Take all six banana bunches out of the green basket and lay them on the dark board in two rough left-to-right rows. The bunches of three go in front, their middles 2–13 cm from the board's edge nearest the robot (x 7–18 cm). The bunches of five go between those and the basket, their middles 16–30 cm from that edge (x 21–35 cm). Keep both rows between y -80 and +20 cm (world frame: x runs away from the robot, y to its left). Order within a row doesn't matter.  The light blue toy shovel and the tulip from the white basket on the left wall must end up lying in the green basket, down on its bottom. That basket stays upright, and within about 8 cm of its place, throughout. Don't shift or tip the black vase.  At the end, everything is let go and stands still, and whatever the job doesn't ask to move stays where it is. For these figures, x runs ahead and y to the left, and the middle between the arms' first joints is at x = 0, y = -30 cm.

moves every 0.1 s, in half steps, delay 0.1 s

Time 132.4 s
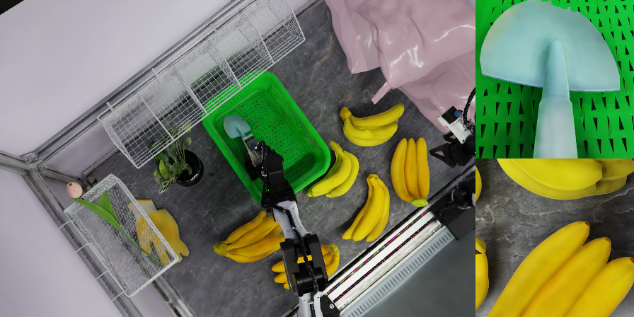C581 R636850313449584517571530564067 L508892316460561568587501550046

L510364432489484511500
L490348434478474516500
L475360430464468520500
L469374423454464520500
L463388408451462521500
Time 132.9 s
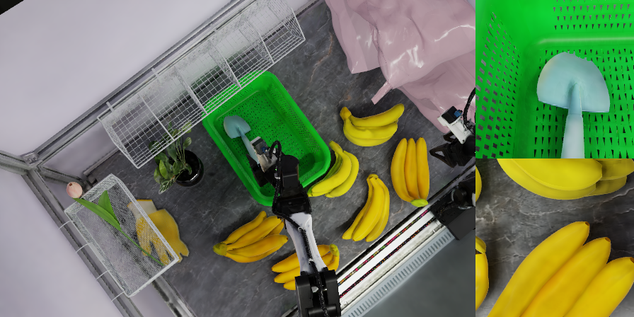C581 R636850313449584517571530564067 L508861311446559561579511560046

L457392396450462522500
L447392388459466524500
L440384388468468526500
L432380389478472528500
L424374393484476531500
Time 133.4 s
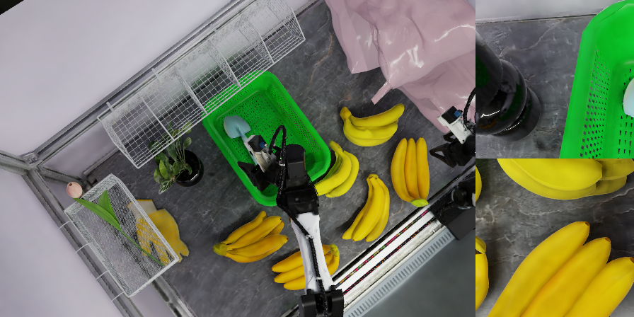C581 R636850313449584517571530564067 L500839300429558540564531570046

L414374396493478532500
L412370402499482534500
L413372410505486536500
L413372420510490536500
L415382427513494535500
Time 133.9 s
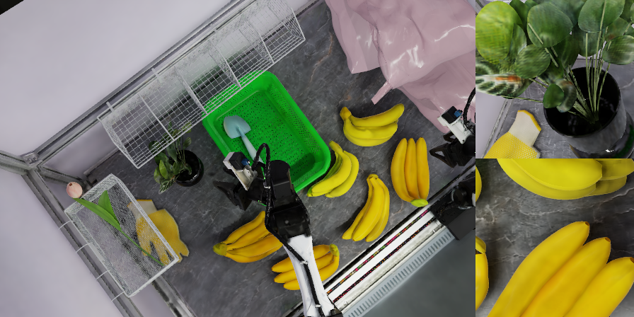C581 R636850313449584517571530564067 L483816285415542532548539578046

L420392433514496534500
L424402441516500532500
L429402448518504532500
L432406450518506529500
L435410453518508526500
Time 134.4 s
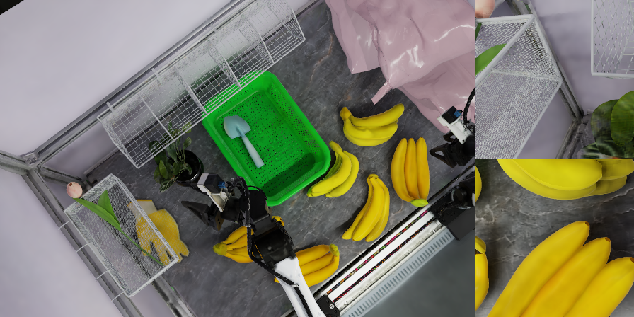C581 R636850313449584517571530564067 L465799273407522529536538585046

L441418455518512522500
L446424458518514519500
L451426459516518515500
L452424461517520513500
L451430459515522509500
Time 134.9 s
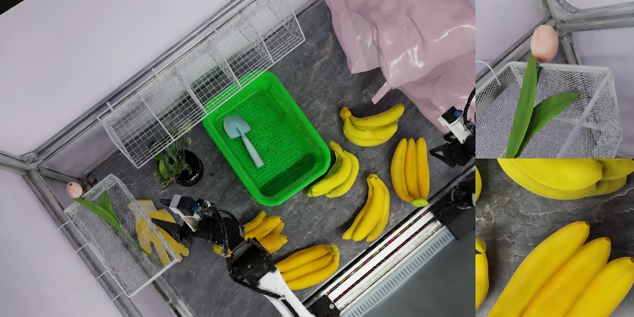C581 R636850313449584517571530564067 L450790263406512532534533588046

L448446462515526504500
L451474472509530495500
L453500482505532486500
L474518500502528484500
L485530503499528482500
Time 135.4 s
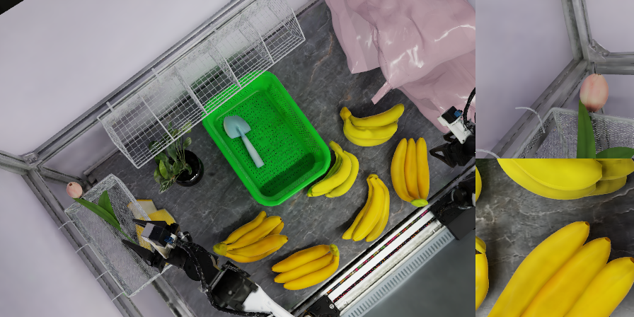C581 R636850313449584517571530564067 L437781253409508541541526587046

L489532501499528479500
L493522499498522483500
L492522494498518483500
L497526500498520483500
L500524500498516486500
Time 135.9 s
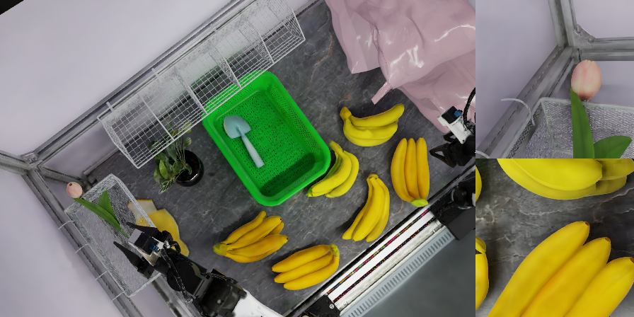C581 R636850313449584517571530564067 L434784252415515550552522582046

L496524495498514486500
L500524497498514486500
L500516497499512489500
L498518496499510489500
L500520497498512486500
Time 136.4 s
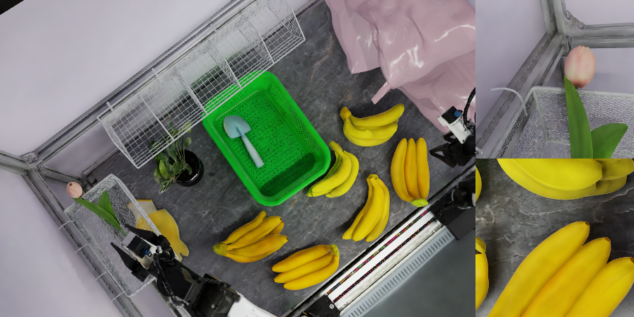C581 R636850313449584517571530564067 L433787251418520554557520580046

L498522493498512486500
L496524492497512485500
L501522496497510488500
L506516499497510490500
L508512499499508492500
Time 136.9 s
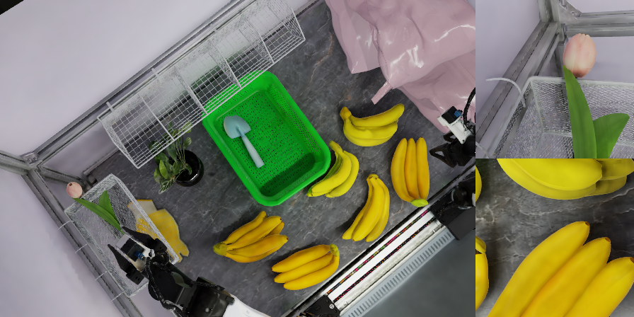C581 R636850313449584517571530564067 L431789250421524557561517577046

L507508498499506494500
L505506496501504496500
L505506496
L502506497
L504506498
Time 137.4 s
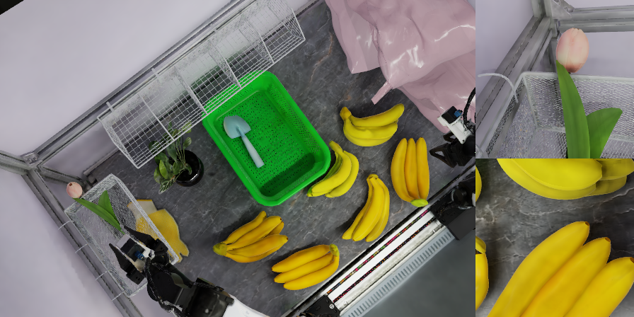C581 R636850313449584517571530564067 L432789250423526558563516576046

L503504500
hold
hold
hold
L489520504498504499500
L478538508496510495500
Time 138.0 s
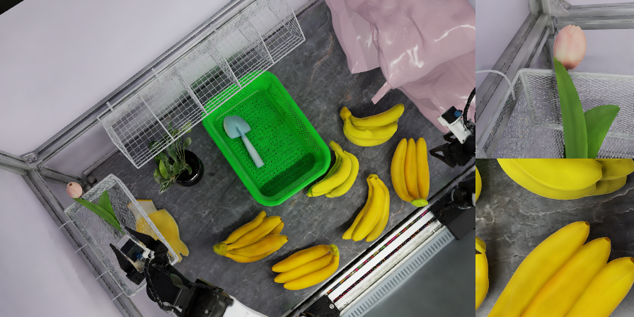C581 R636850313449584517571530564067 L432790250424526559564515576046

L467542520494508485500
L457540533493504477500
L463542542491500473500
L475550539488498470500
L490564530486498476500
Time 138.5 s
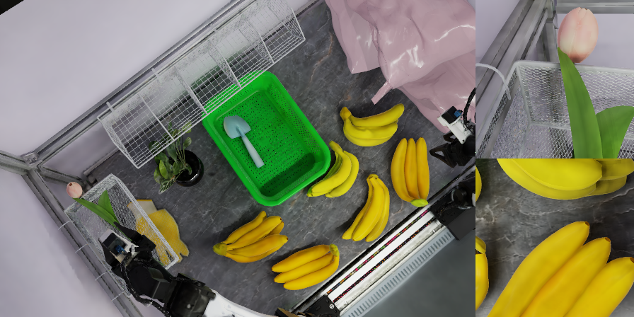C581 R636850313449584517571530564067 L423796255429536560567510574046

L492572524486498482500
L491570515487496487500
L482556517489496494500
L478546518492498497500
L478540521493498499500
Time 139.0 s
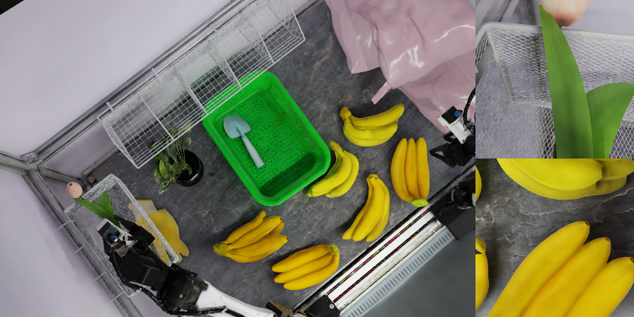C581 R636850313449584517571530564067 L422805258432545558567508574046

L477532520
L480522520
L480512520
L480506520498500506500
L478500521499500507500
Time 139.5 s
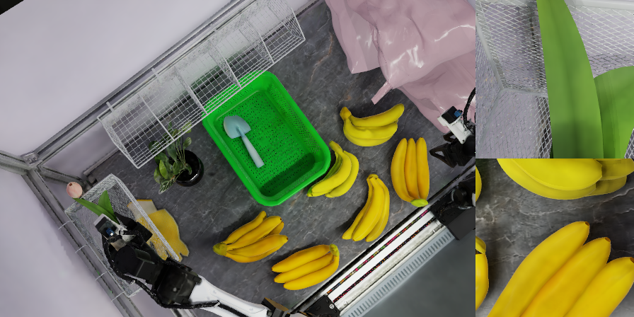C581 R636850313449584517571530564067 L420811260433549556567507574046

L480498520499500507500
L485498516499500507500
L489498514498500506500
L493496512498500506500
L493496512498500506500
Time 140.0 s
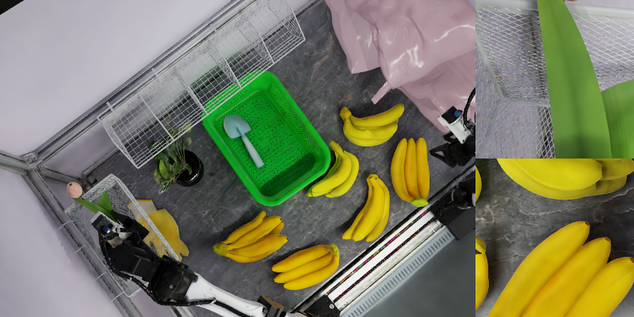C581 R636850313449584517571530564067 L418811261433547557567507574046

L494498511
L494500511
L494500508
L495498506
L494496501
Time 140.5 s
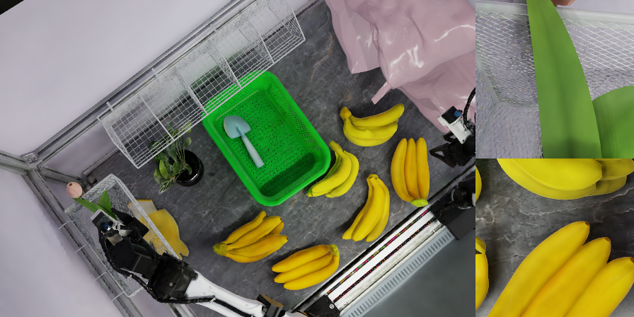C581 R636850313449584517571530564067 L418812262432548556567508574046

L497494500
L498494499
L500496500
hold
hold
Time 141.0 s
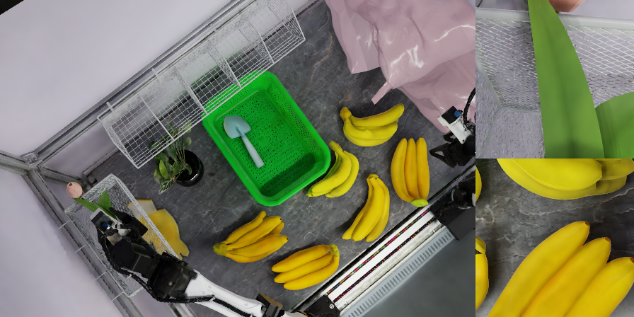C581 R636850313449584517571530564067 L417811262432547556567510574046

hold
hold
L501500498500500500460
L501500498500500500460
L503500500500500500473
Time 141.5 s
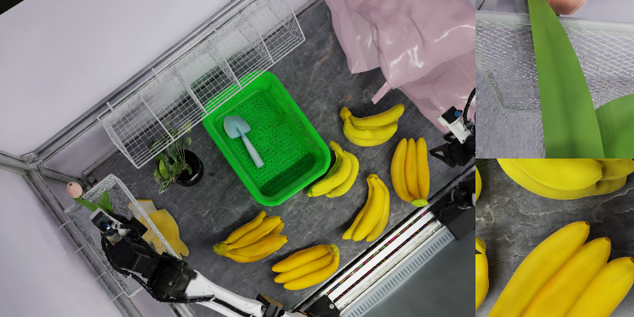C581 R636850313449584517571530564067 L417811262431546556567510574006

L501502498500500500494
hold
L504502498
L504502498
L504486498503500502497
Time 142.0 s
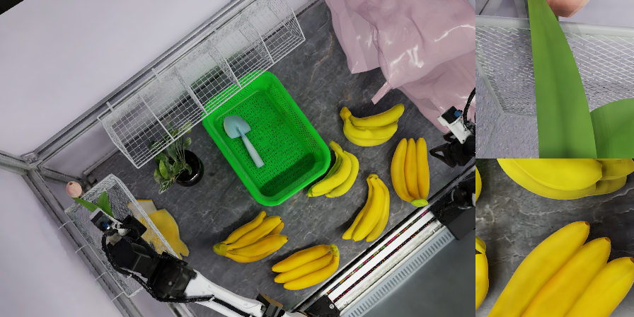C581 R636850313449584517571530564067 L417811262431545556567510574004

L504470498508502509497
L508438499518504519497
L511406499525504530497
L524368501532506537497
L533336500537508544497
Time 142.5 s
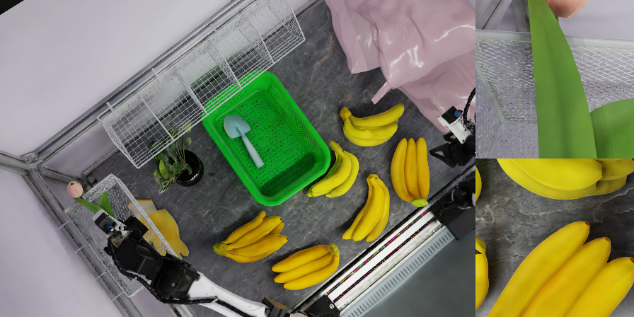C581 R636850313449584517571530564067 L418807263429537559567511574003

L530354500532506537497
L537344498532508537497
L540344498533508536497
L545340497535508537497
L554326496537510541497
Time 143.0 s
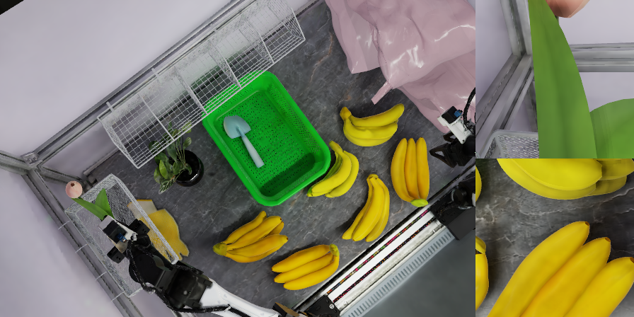C581 R636850313449584517571530564067 L422785262425513565566513574003

L546352493532508534497
L549348489532508534497
L552348492532508534497
L549360492528508532497
L545378494524506528497
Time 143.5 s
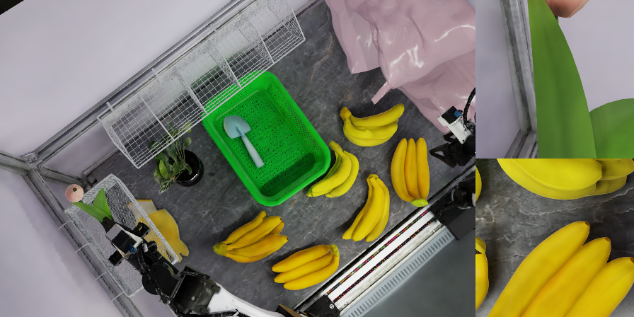C581 R636850313449584517571530564067 L427764261426490567565514574003

L535416497518506519497
L524446498511506511497
L517466498508504506497
L514470498508504506497
L514470498508504503497
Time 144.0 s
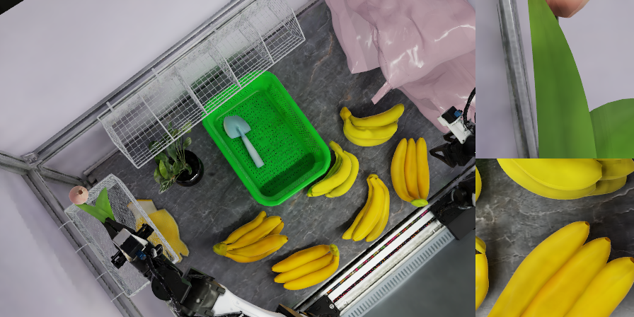C581 R636850313449584517571530564067 L429757261428483567565515574004

L514470498508504503497
L514474498506504505497
L507490501
hold
L499504502
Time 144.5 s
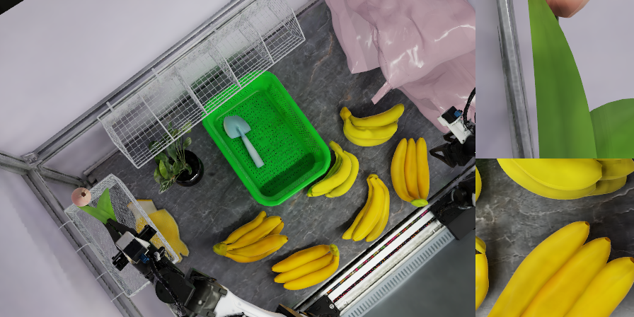C581 R636850313449584517571530564067 L431753261430478568566514574004

L497506500
L497506500
L497506500
L497506500
hold
hold
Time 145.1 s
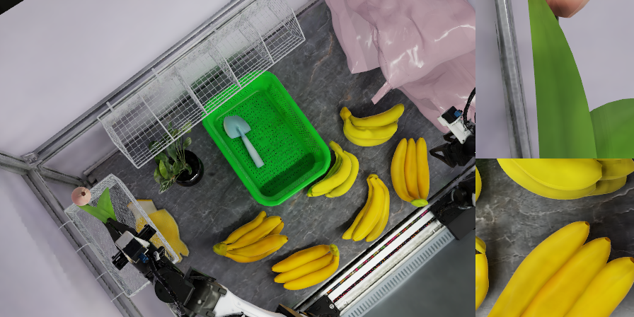C581 R636850313449584517571530564067 L431754261430479568567514573004

L501496498
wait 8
L521502499493502499497
L538506497484504498497
L566514496472508496497
L586520496462512496497
L594534499456514494497
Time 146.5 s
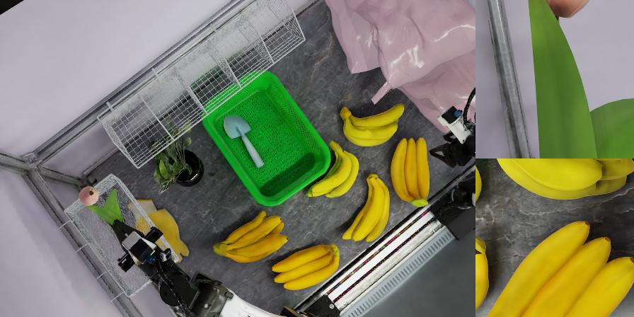C581 R636850313449584517571530564067 L439753260431484571568520570004

L592548505453514492497
L583568511450514489497
L575584515448512485497
L571590517449512484497
L575586515451512485497
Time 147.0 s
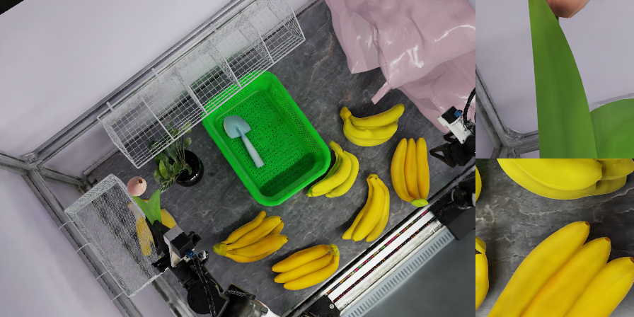C581 R636850313449584517571530564067 L457757261438504578575534557004

L579578513454510487497
L581572510456510491497
L578570507458508493497
L571572507461504492497
L561580512462502491497
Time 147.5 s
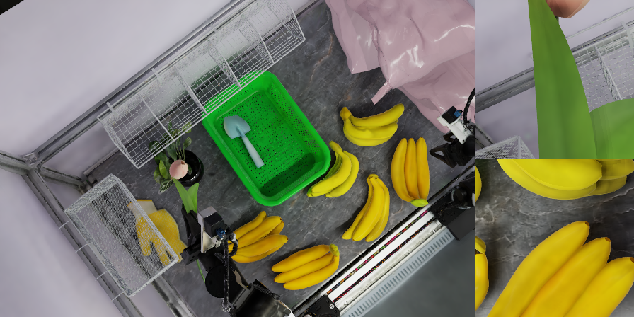C581 R636850313449584517571530564067 L474767266447525581581542540004

L555588517463502489497
L547596518465500490497
L543596520467500490497
L540592523471498492497
L536584525476498494497
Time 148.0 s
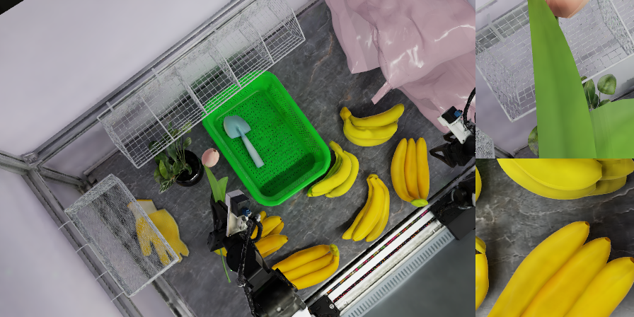C581 R636850313449584517571530564067 L487781272454542578586543528004

L532582527479496494497
L527578531484496495497
L520570536490494497497
L518568539492494497497
L515564542497492498497
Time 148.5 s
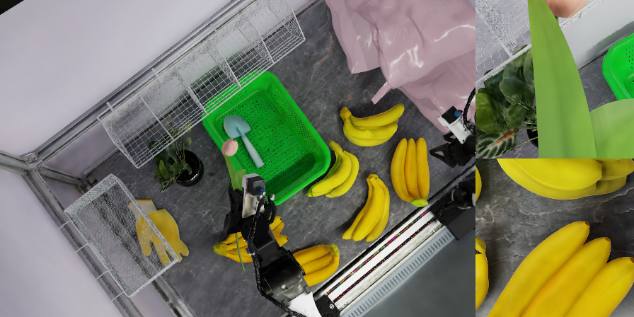C581 R636850313449584517571530564067 L495798279458555573589542519004

L514562544500492497497
L510562546501492496497
L509562547502492497497
L506564550502492497497
L508574555501492496497
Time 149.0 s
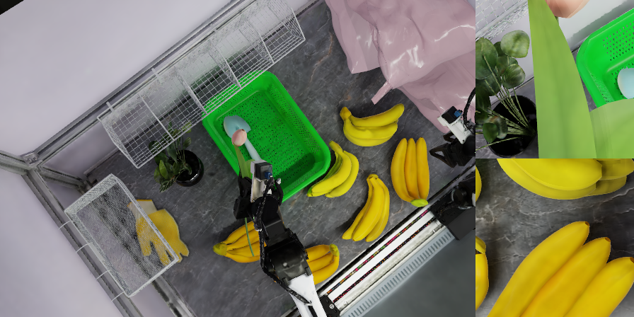C581 R636850313449584517571530564067 L501811287460557571590541518004

L507578556499492494497
L506584560498492493497
L508590559498492493497
L509590557498492493497
L510590556498492493497
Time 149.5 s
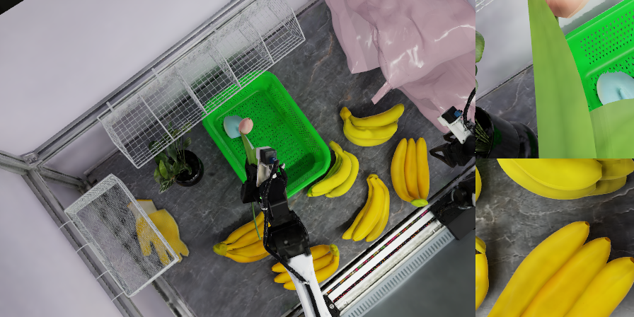C581 R636850313449584517571530564067 L505824297461560570591537518004

L509586557498492493497
L509590557498494493497
L510592556498494493497
L512594553495494494497
L514594554495494494497
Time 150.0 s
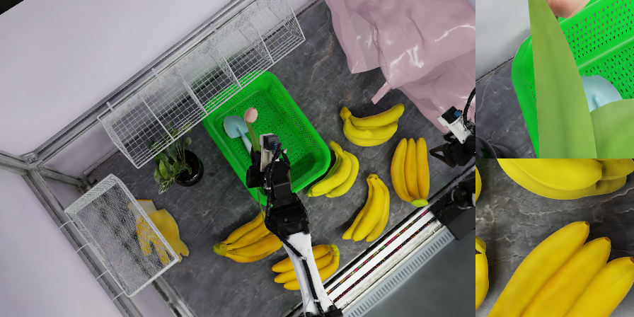C581 R636850313449584517571530564067 L508838307464562569592534518004

L515594552495494494497
L514594551495492494497
L514594551495492494497
L514592551496492495497
L514588554498494493497
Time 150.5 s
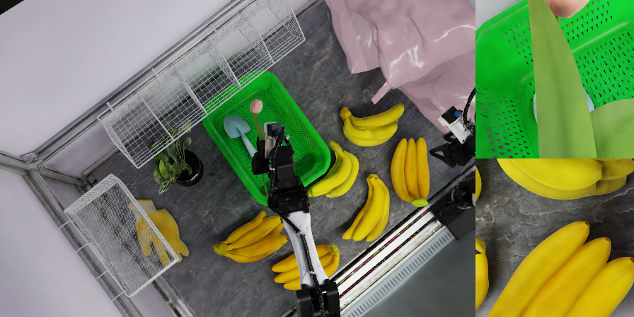C581 R636850313449584517571530564067 L513855317466566567594531517004

L513580555499494494497
L513574558501494496497
L514576557501494496497
L516580555499494494497
L514584551499494494497
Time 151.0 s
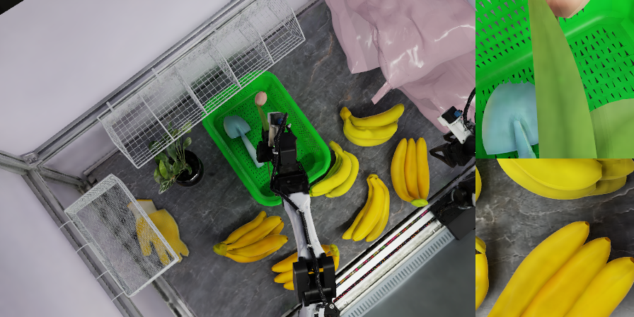C581 R636850313449584517571530564067 L517869327469568566595527517004

L510582543498494496497
L507578533498494496497
L504556521498494499497
L501550516498494499497
L500548513
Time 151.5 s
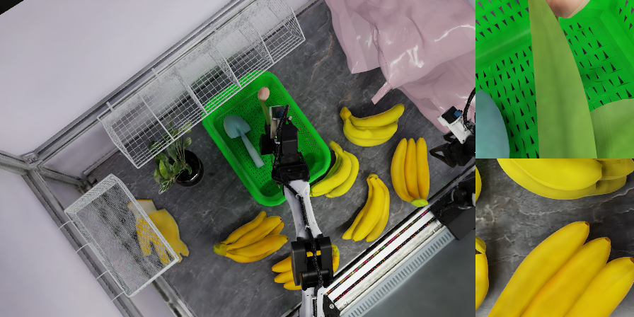C581 R636850313449584517571530564067 L519880332470570565595525517004

L497542510
L498548506
L499550504
L498544503
L499548502497496500497
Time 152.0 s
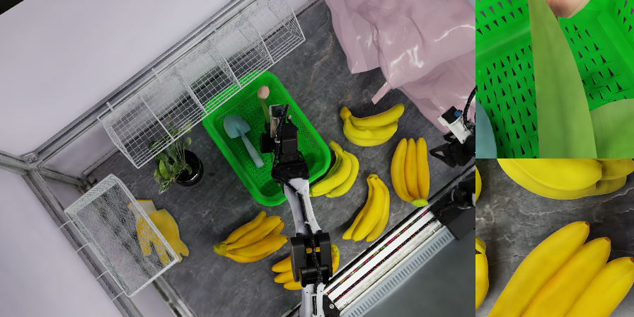C581 R636850313449584517571530564067 L519883334470569566595524518004

L498550499494496501497
L498548496494496501497
L499554494493496499497
L499556494493496499497
L499560492493496499497
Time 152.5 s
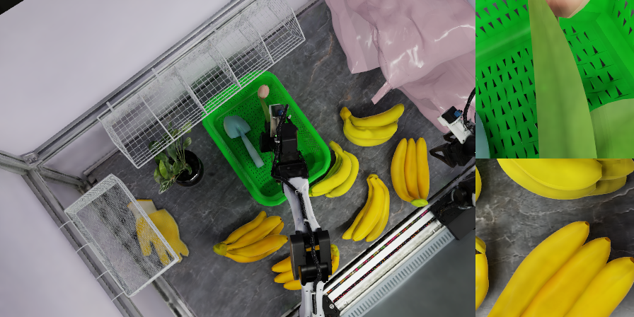C581 R636850313449584517571530564067 L519884335470568567595524518004

L499562492493496499497
L500558490492496501497
L500554487492496501497
L500552487492496501497
L500550487490496500497
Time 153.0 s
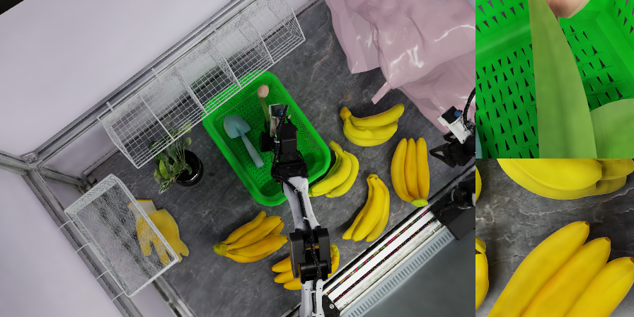C581 R636850313449584517571530564067 L519886336470567567595524519004

L500550487490496500497
L500550487490496500497
L500544487492496501497
L500528490494498501497
L499508494
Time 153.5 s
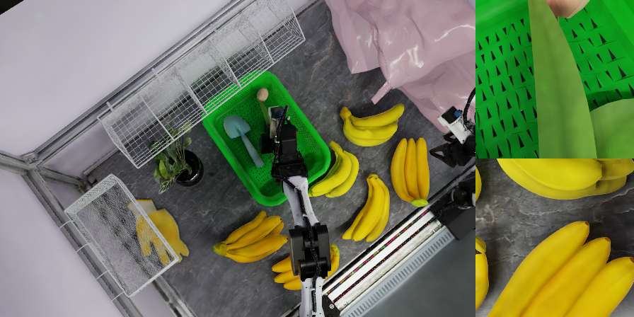C581 R636850313449584517571530564067 L519893334469571564595525519004

L499496502
L499494502
L499496502
hold
hold
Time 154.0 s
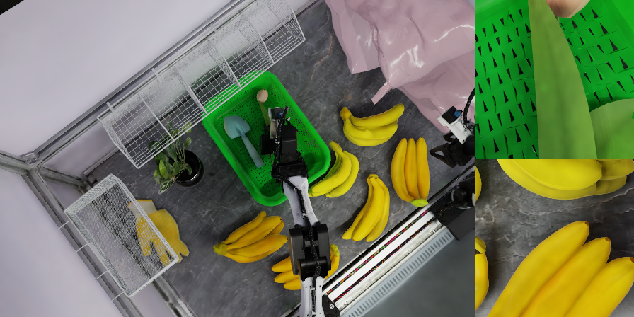C581 R636850313449584517571530564067 L519893334469570564595525519004

L500498500500500500540
L500498500500500500540
L500498500500500500530
L500498500500500500505
hold
